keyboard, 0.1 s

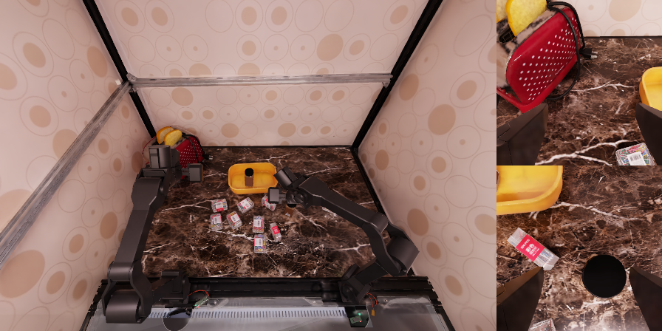R 164 729 441, 0 87 49, 100 2 -3, 63. L -250 586 477, -1 62 78, 100 2 0, 63. Camera 876, 0 77 64, 100 1 0

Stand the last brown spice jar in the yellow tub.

R> d4 s4 e1
